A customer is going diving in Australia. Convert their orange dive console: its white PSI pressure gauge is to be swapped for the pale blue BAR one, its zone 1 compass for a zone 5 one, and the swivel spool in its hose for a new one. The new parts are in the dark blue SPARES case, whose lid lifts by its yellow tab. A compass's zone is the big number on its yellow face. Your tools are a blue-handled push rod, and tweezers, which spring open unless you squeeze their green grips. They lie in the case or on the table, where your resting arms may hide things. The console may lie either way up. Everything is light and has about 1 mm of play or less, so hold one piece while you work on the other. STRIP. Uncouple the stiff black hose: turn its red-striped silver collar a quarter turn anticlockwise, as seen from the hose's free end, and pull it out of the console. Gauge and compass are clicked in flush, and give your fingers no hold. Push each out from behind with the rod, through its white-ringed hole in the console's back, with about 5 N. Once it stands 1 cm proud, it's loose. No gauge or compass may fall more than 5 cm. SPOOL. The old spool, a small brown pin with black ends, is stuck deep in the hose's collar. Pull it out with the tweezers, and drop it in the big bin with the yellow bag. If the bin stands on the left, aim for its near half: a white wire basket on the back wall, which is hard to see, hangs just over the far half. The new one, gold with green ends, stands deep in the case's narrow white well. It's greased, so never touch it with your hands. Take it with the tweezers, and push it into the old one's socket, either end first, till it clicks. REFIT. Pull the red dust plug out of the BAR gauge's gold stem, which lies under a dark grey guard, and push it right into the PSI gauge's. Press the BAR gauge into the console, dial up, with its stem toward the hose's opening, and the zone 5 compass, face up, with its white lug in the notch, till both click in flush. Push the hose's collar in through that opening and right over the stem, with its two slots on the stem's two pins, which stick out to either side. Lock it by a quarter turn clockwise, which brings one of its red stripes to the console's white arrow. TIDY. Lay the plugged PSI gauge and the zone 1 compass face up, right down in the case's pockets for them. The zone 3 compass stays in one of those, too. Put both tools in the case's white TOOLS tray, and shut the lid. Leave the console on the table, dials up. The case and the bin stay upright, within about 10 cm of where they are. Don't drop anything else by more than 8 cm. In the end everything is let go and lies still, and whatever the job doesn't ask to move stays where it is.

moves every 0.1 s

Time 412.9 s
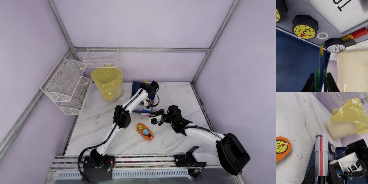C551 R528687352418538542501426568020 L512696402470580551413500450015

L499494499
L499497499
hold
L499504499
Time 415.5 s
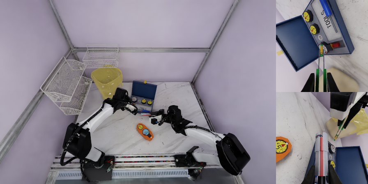C551 R528687352418538542501426568020 L492683375539573556443567453015

L504481474514508467500
L504481472515509467500
L508479483513508474500
L508478483514509475500
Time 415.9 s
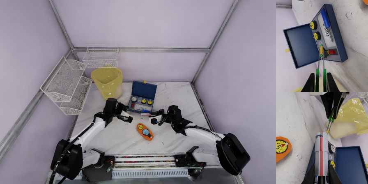C551 R528687352418538542501426568020 L489685364556558559458582460015

L506478480515509474500
L503484480512508478500
L503482478512509478500
L504478480513509477500
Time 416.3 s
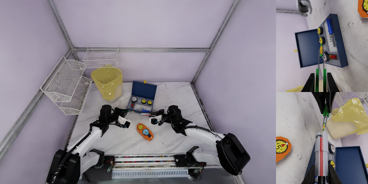C551 R528687352418538542501426568020 L487687357567543561472590467015

L501483477512509479500
L505483477512509480500
L508480481512509482500
L509480484511508484500
